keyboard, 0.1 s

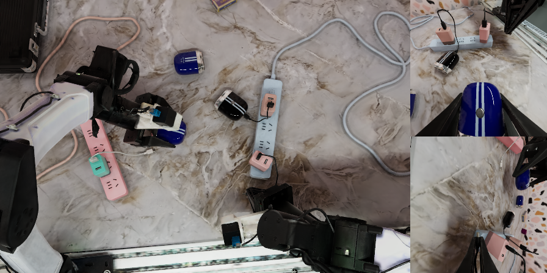R 102 749 65, -46 74 49, -17 -62 77, 7. L -66 749 198, 80 58 -18, -24 3 -97, 57. Camera 813, 1 97 24, 100 -1 0

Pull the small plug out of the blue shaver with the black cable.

R> d1 f2 s1 k1 q2 l1 x7 L> a5 f2 w8 j1 x41
